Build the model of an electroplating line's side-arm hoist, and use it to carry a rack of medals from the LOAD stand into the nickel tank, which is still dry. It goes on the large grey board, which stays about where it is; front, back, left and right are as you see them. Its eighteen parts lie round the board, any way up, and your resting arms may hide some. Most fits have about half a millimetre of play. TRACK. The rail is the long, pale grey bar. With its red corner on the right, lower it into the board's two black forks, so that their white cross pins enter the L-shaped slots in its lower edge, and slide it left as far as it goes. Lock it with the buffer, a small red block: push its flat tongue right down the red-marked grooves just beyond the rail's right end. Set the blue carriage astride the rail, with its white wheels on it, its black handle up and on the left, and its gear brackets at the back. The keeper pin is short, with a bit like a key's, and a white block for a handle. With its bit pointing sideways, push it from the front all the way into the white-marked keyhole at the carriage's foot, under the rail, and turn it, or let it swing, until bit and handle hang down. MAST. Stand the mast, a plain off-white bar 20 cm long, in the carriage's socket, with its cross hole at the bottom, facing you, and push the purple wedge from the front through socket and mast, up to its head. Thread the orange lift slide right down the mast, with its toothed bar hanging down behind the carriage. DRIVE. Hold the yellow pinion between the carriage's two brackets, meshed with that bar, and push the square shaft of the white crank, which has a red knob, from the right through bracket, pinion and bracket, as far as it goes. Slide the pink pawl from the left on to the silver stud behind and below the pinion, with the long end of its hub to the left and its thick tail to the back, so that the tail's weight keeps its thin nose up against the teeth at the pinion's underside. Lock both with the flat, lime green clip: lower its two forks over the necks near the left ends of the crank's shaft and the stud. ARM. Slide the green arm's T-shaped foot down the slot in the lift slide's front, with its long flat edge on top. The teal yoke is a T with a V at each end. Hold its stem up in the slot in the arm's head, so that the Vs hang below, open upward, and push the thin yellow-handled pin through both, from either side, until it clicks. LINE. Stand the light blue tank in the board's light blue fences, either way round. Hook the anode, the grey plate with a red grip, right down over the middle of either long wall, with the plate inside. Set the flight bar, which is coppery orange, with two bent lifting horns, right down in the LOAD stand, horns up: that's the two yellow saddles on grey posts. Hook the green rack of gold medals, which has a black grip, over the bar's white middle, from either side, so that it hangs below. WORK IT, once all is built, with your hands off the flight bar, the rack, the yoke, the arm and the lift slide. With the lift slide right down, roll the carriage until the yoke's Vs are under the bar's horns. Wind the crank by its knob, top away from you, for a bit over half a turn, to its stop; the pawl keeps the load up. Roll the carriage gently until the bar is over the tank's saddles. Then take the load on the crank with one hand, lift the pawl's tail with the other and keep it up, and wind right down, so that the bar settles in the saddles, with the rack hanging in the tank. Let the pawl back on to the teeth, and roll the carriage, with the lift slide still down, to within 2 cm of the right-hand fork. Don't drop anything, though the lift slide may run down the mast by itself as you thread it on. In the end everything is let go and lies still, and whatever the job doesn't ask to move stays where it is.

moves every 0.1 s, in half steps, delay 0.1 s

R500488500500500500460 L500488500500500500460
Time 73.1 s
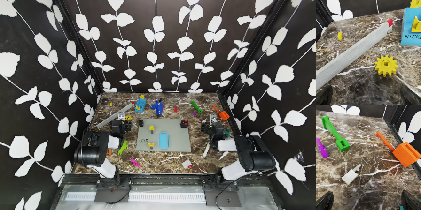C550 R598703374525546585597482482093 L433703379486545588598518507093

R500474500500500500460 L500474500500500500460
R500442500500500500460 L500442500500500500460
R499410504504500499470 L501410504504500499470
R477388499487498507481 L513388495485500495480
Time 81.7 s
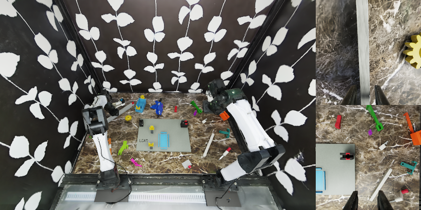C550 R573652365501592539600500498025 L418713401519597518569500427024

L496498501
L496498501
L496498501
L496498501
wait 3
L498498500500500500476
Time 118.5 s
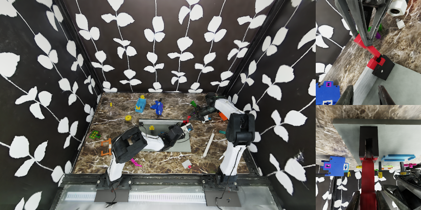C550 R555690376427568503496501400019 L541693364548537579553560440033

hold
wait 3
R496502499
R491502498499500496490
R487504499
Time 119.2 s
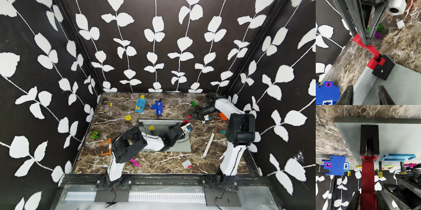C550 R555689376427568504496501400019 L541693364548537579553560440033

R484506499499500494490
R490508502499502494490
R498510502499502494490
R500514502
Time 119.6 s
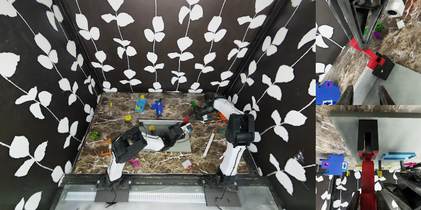C550 R552689376427568503496501400019 L541693364548537579553560440033

R500516502
R500516502
R502516500
R502516500
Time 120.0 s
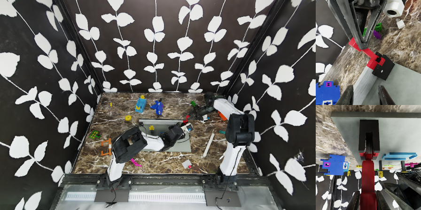C550 R552689376427568504496501400019 L541693364548537579553560440033

R502516498
R502516498
R501514496
R502510498
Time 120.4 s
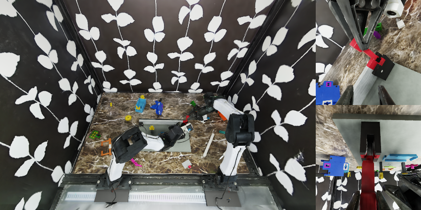C550 R552690377428569504496502400019 L541693364548538579553560440033

R502506498
R502504500
R500504500
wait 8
R500504498
R500508498
R500510498
R500510500
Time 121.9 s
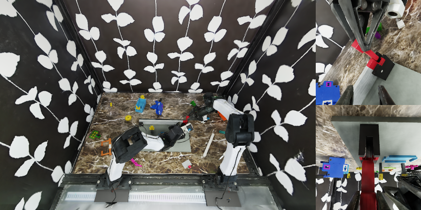C550 R552691376429570504496501400019 L541693364548538579553560440033

R500510500
R500510500
R500512500
R500512500
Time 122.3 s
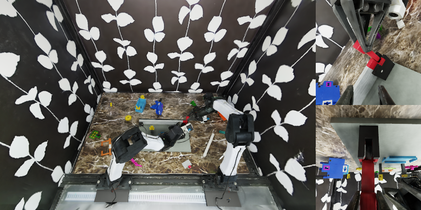C550 R552691376429570504496501400019 L541693364548538579553560440033

R500510500
R500510500
R500508500
R500508500
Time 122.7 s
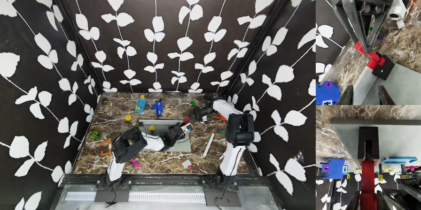C550 R552692376429570504496501400019 L541693364548538579553560440033

R500508500
R500506500
hold
hold
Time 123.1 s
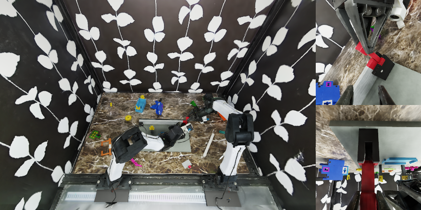C550 R552693376429570503496501400019 L541693364548538579553560440033

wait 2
R500508500500500498509
R500516500
R500524500
R500528502
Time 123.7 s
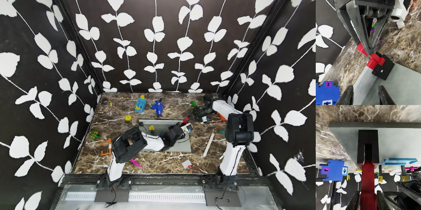C550 R552694376429570503496501400020 L541693364548538579553560440033

R500520502
R500516502
R500516500
R500516500
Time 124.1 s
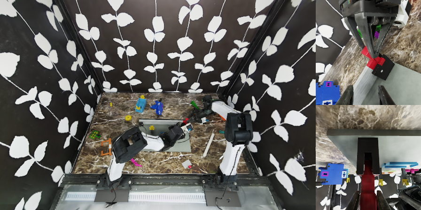C550 R552697376429570503496500400020 L541693364548538579553560440033

R502518500499500496500
R505518497497500495500
R505516497
R505512497
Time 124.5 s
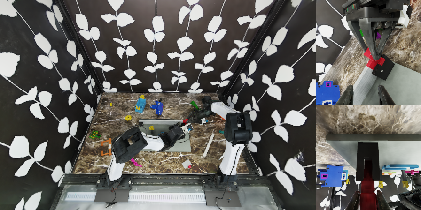C550 R552699376429570503496500400020 L541693364548538579553560440033

R505512497
R505512497
R505512497
R505512497
R505512497
R505512497
R503510497
R503510497
R503510497
R503510497
R503510497
R503510497
R503510497
R503508497
R503508497
R503510497
R502502500500500500490
R500496502500500502490
R500496500500500502525
R500496500500500502525
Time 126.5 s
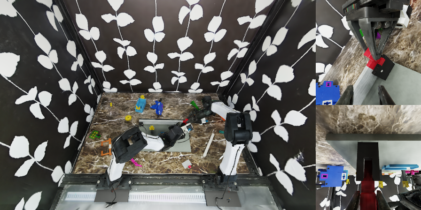C550 R553699376429571503496500400023 L541693364548538579553560440033

R498492500501500504516
R493472508506500509500
R490460510510500510500
R490460510508500510500
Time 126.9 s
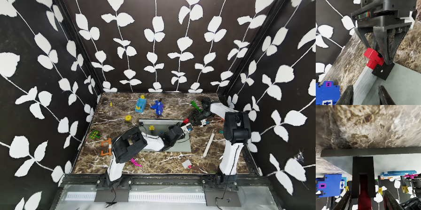C550 R554704375432573500496496400043 L541693364548538579553560440033

R496456509508500510500
R506450509510500508500
R514448507510500506500
R524446505507500505500
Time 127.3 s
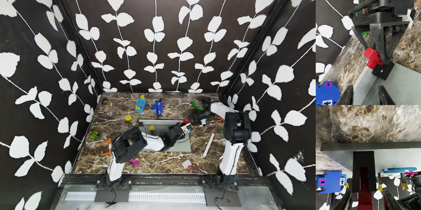C550 R553702375430571501496497400043 L541693364548538579553560440033

R533444503507500503500
R537442500
R526452496
R511464494
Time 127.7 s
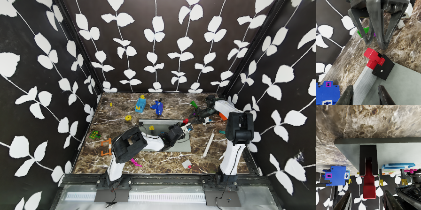C550 R559696376430571503494499400043 L541693364548538579553560440033

R500474492
R499478494
R500478498
R498478500
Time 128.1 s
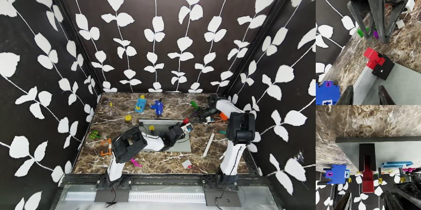C550 R560695376429571502495498400043 L541693364548538579553560440033

R498480500
R498484502
R498492502
hold
